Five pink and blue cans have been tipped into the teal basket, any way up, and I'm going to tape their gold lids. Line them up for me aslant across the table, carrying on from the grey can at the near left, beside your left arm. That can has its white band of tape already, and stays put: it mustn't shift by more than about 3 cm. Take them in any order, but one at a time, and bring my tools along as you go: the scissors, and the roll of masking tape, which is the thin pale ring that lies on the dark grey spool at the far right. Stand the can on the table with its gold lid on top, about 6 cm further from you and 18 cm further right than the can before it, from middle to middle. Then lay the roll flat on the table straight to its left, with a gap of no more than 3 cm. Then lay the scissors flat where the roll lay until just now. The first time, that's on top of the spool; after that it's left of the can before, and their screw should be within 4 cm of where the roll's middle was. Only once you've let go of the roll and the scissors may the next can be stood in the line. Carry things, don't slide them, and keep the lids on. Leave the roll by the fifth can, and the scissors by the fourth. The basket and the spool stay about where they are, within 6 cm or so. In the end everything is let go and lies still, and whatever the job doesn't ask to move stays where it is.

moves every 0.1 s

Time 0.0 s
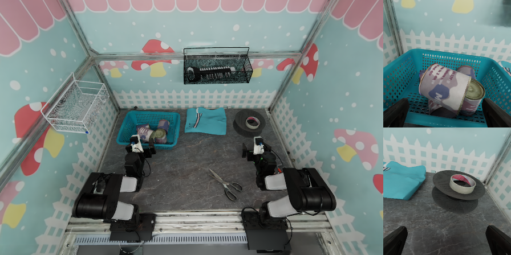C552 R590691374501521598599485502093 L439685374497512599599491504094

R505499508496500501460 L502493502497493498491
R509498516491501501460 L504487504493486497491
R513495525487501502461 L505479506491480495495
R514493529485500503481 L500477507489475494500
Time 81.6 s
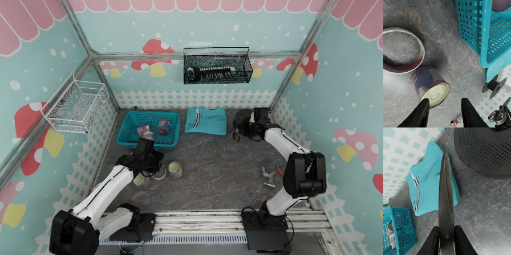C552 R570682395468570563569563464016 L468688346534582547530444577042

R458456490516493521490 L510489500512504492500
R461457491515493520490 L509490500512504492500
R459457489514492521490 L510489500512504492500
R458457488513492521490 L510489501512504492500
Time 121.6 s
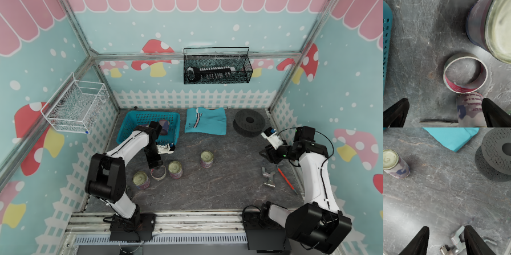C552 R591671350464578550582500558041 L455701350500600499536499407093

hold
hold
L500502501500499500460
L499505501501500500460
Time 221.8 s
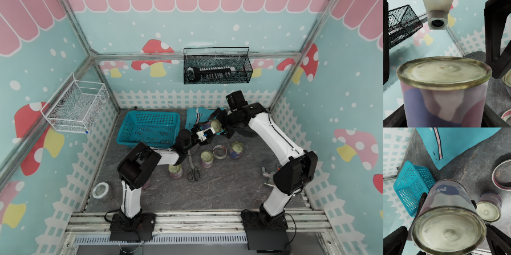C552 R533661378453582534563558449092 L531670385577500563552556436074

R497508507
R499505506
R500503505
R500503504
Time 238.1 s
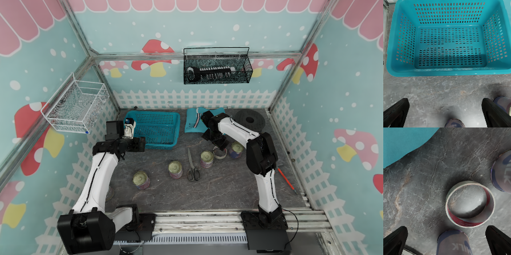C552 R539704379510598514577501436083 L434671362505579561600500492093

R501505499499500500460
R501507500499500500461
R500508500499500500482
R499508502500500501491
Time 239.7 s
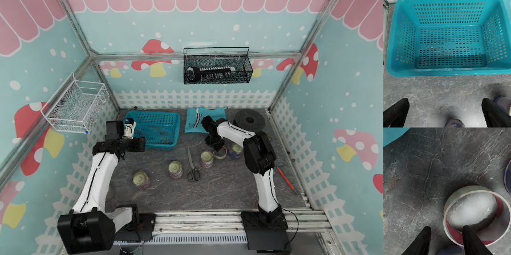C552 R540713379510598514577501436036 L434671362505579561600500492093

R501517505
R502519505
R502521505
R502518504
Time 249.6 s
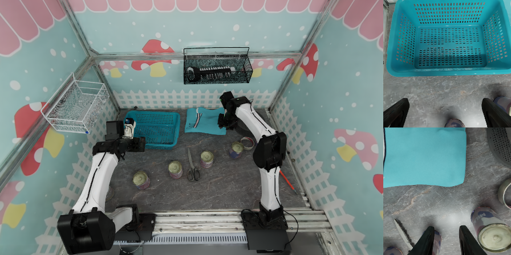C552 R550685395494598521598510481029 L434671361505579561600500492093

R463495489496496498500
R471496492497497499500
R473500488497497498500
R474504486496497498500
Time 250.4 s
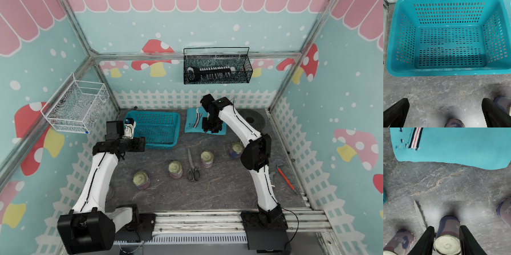C552 R528684387492598516599509495029 L434671361505579561600500492093

R471515480498497498500
R478514484498498498500
R477516484499497499500
R479518485499497499500
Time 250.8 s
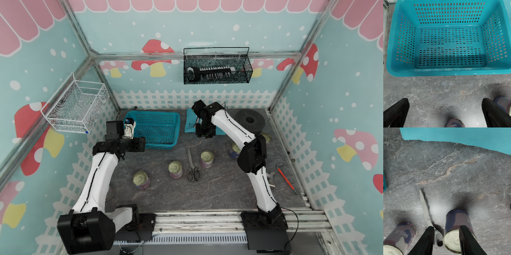C552 R520689379493599512600507501029 L434671361505579561600500492093

R476522480499496499500
R479512486501497501500
R478512484500496500500
R479511483499496500500
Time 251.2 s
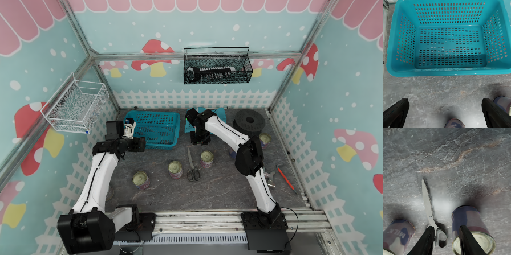C552 R514696373494600508600505507029 L434671361505579561600500492093

R479514479497496499500
R483515480496497498500
R486517482496498497500
R490520484496499496500
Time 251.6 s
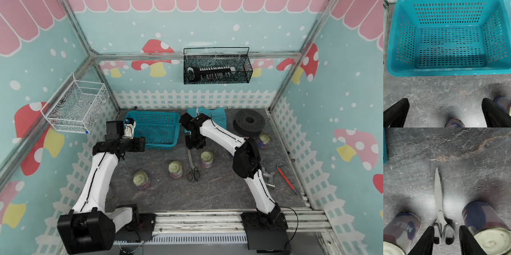C552 R507698367494600506599505513029 L434671361505579561600500492093

R493521485495499496500
R494520485495499496500
R495518487496500496500
R497516489496500497500
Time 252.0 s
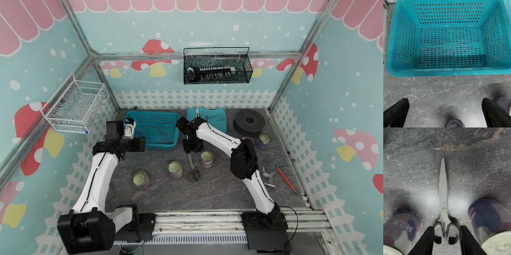C552 R505701363496600504599504516029 L434671361505579561600500492093

R498515490496500497500
R498515491497500497500
R498515491497500496500
R497515490497500496500
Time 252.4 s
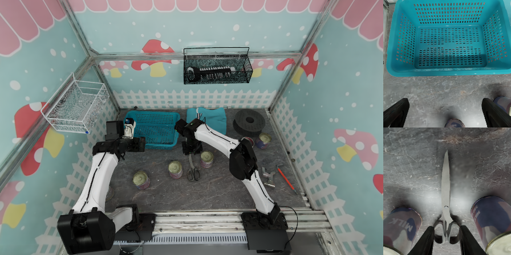C552 R504703361497600502598503517029 L434671361505579561600500492093

R498514492497501497500
R500511495498501497500
R501509497498502498500
R502509498498502498500
R502509498498502498500
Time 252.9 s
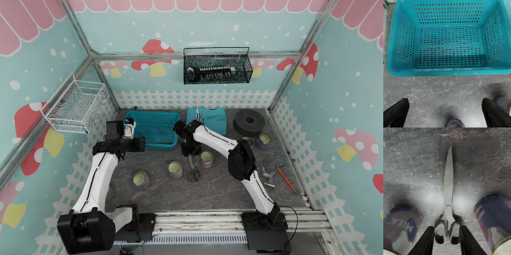C552 R503704360497600501598502518029 L434671361505579561600500492093

R502509498498502498500
R502508498498501498500
R502506498
R501502499
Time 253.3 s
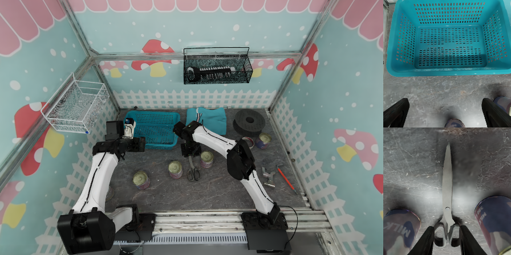C552 R503706359499600500599501517029 L434671361505579561600500492093

hold
hold
hold
hold
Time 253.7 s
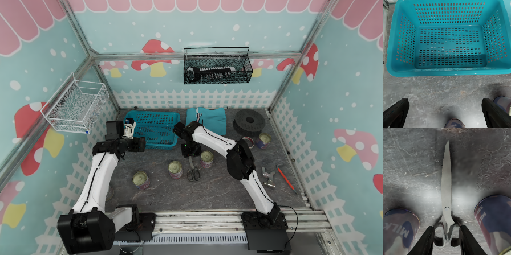C552 R504706359500600499599501517029 L434671361505579561600500492093

hold
hold
R499498501
R499498501
R499498501
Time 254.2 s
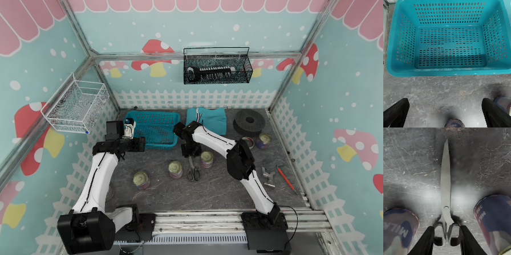C552 R504706359500600499599500517029 L434671361505579561600500492093

R498505501501500501513
R498512501501499500513
R498519501501499500507
R500526500
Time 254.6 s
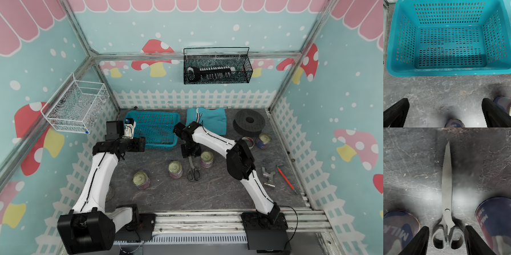C552 R503708359499600499599501517041 L434671361505579561600500492093

R500529499
R499527500
R498523501
R498515501
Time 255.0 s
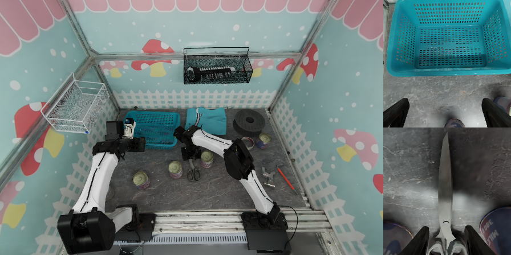C552 R504715359500600499599500517041 L434671361505579561600500492093

R498513501
R499513500
R500515499
R501517498
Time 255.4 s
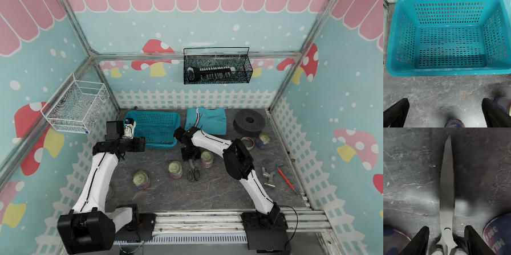C552 R503717360499600500599501517041 L434671361505579561600500492093

R500517499
R500514499
R500511499
R501508498
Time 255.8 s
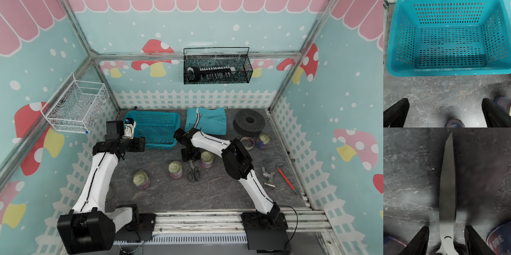C552 R503719360499600500599501517041 L434671361505579561600500492093

R501507498
R502507498
R502507497
R501505498
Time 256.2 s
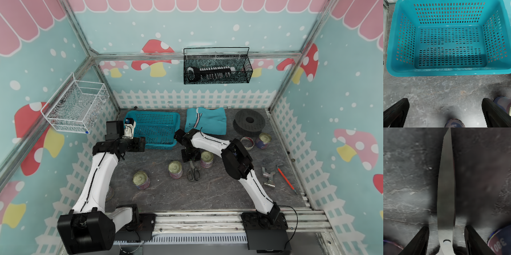C552 R504720359500600499599500517041 L434671361505579561600500492093

R500502499
hold
hold
R499501500500499501460
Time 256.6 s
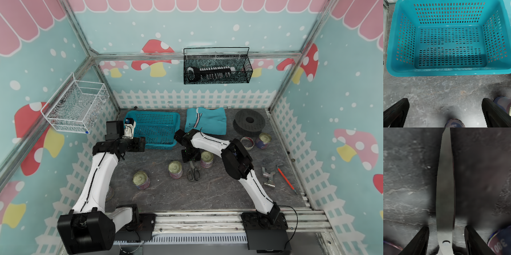C552 R504721359500600499599500517031 L434671361505579561600500492093

R499501500500499501460
R500501500500499500479
R501501499500500500484
R501501499500500500484
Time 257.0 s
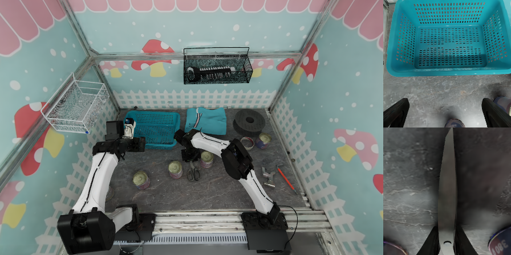C552 R503721359500600500599500517016 L434671361505579561600500492093

R501501499500500500484
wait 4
R501501499
R501501499
hold
hold
R501487499
R501474499
R502452497
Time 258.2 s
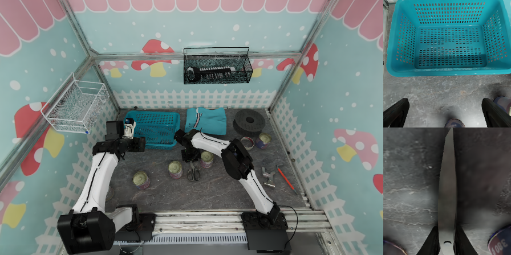C552 R504720359500600499599500517016 L434671361505579561600500492093

R502431497
R504414499
R507428499
R514425496
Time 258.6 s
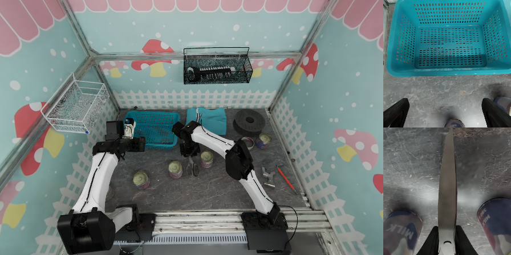C552 R502705360499600500598501518016 L434671361505579561600500492093

R534431501
R550430510
R546446509
R548454511
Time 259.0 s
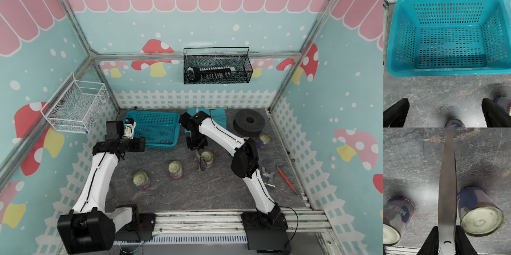C552 R512693363500600499599500516016 L434671361505579561600500492093

R544463509
R545466508
R536469506
R539470510502500502490
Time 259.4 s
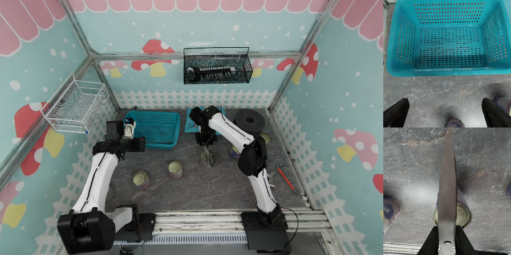C552 R523689366501600498599499516016 L434671361505579561600500492093

R541473510502499502490
R546474510502499502490
R536474509503499502490
R535480510504499503490
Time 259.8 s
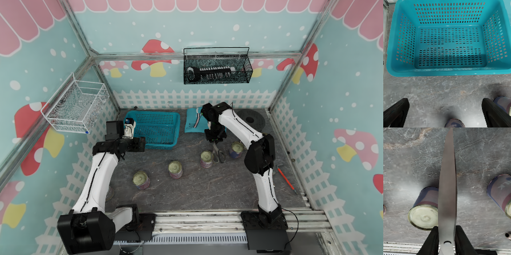C552 R536688370502600496599499516016 L434671361505579561600500492093

R535487511505498503490
R540493511504498503490
R530488513505499503490
R520497513506500503490
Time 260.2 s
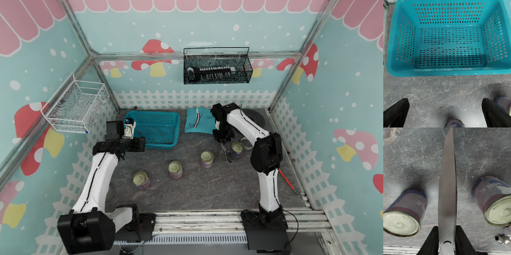C552 R546692373502600494599499516016 L434671361505579561600500492093

R512507510507499503490
R510519506506499503490
R508509509506500503490
R502507514509501504490
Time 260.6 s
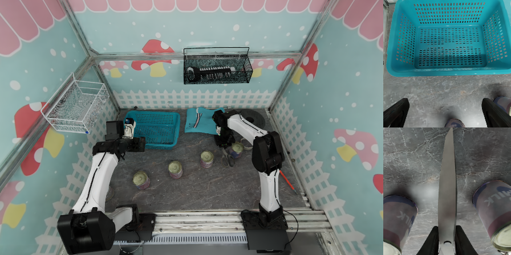C552 R549703371503600493598498518016 L434671361505579561600500492093

R497509516510501504490
R496517511508501503490
R497512511507502503490
R496509513507502503490
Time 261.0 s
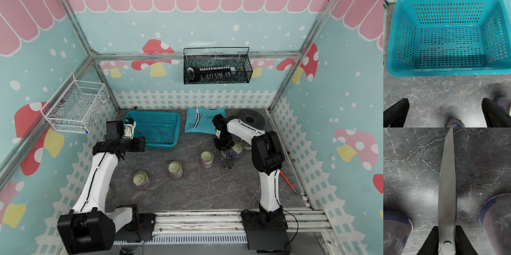C552 R549712372502600496598499518016 L434671361505579561600500492093

R496508512505502503490
R497509510504502502490
R497509508503502501490
R498509506
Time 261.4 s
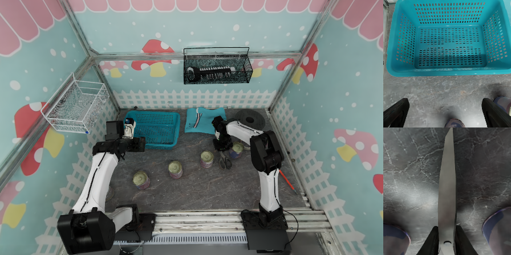C552 R548716374501600499598500518016 L434671361505579561600500492093

R498506505
R498504505
R498503505
R499503504
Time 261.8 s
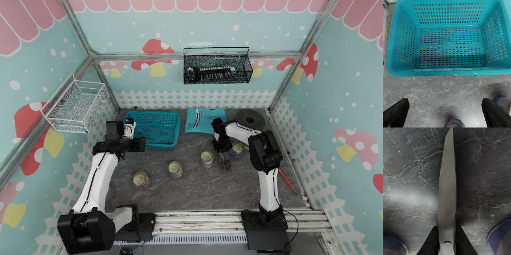C552 R548719374500600500598500518016 L434671361505579561600500492093

R499503503
R499500503
R499497504
R499497504
R499497504
R499497504
R499497504
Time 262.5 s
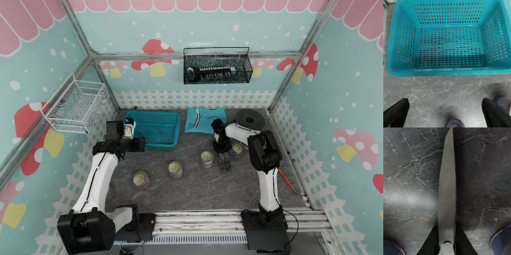C552 R548721374500600500598500518016 L434671361505579561600500492093

R499497504
R499497504
R499497504
R499497504
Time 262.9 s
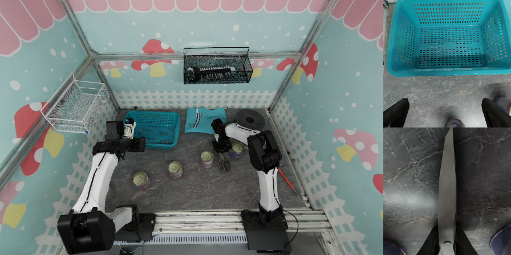C552 R548721374500600500599500516016 L434671361505579561600500492093

R499497503
R500497502
R500497501
R500497500
R501497500
R501498500
R501498500
R501498500
R500498500
R501498500
R501498500
R501498500
R500498500500500500522
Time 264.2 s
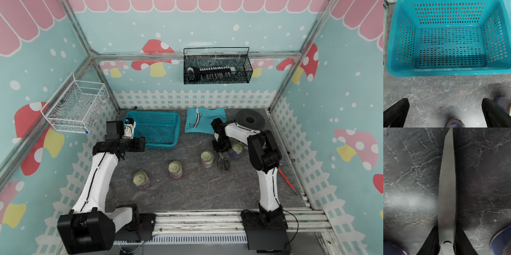C552 R547720375500600501599500516017 L434671361505579561600500492093

R500498500500500500522
R500498500500500500519
hold
hold
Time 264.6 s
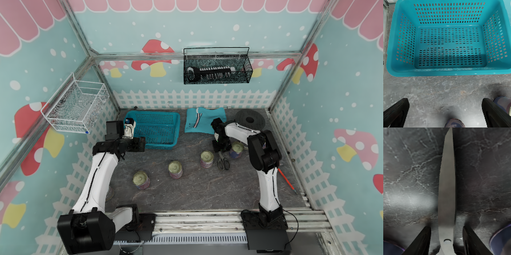C552 R548720375500600500599500516037 L434671361505579561600500492093

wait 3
R500489500
R500479500
R501462497502499502500
R502450494505499502500
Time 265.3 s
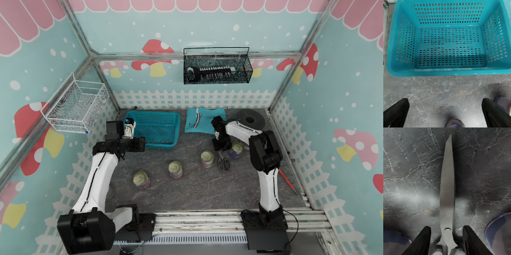C552 R547714375500600501599500516037 L434671361505579561600500492093

R508441482506498503500
R512438473507497503500
R517444461506497502500
R520452453504497501500
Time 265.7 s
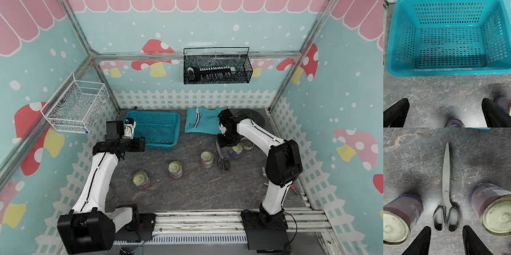C552 R550692368494599513598503518037 L434671361505579561600500492093

R523464447503497501500
R525471444503497501500
R524487446503497501500
R521499452503497500500
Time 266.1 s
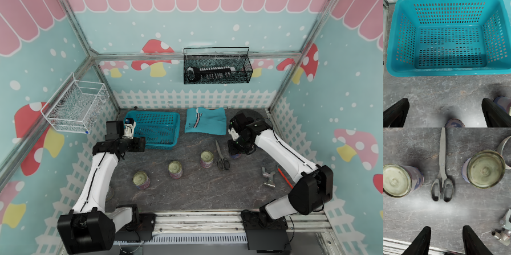C552 R558680351491598519598505520037 L434671361505579561600500492093

R517509460502497500500
R511512473
R508512481501498500500
R506513485502498500500
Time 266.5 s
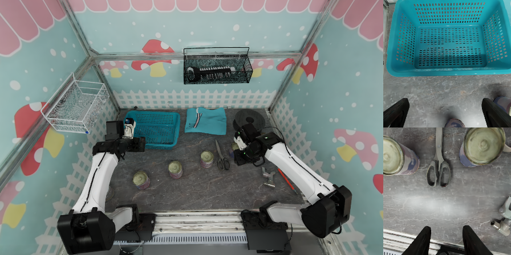C552 R563681341490597521597505522037 L434671361505579561600500492093

R506514485
R504511489502498501500
R502509493503498501500
R501509495
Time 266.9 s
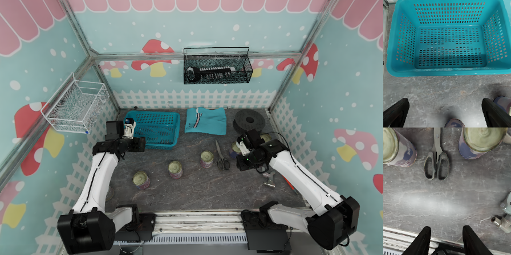C552 R565683336490597522597505523037 L434671361505579561600500492093

R502510495
R501509496
R501510495
R501509497501499500500
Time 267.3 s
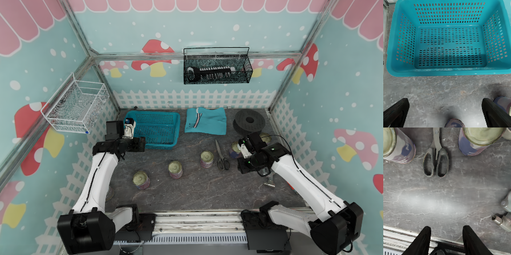C552 R566684333489597523597505523037 L434671361505579561600500492093

R500508498
R499507501
R498507502
R498507502
